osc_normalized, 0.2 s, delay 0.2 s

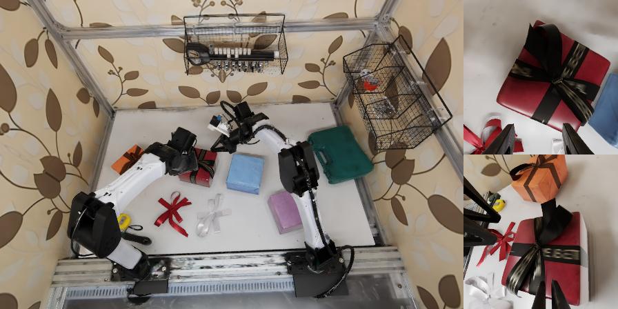R 418 41 122, -16 85 -50, 88 -10 -46, 6. L 340 139 139, 37 -5 -93, 18 -98 13, 46. Camera -95 -26 951, 50 0 -86, -4 -100 -2

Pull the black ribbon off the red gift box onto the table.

[0.000, 0.000, 0.000, 0.000, 0.000, 0.000, 0.88, 0.074, -0.052, -0.003, -0.009, 0.024, 0.122, 0.01]
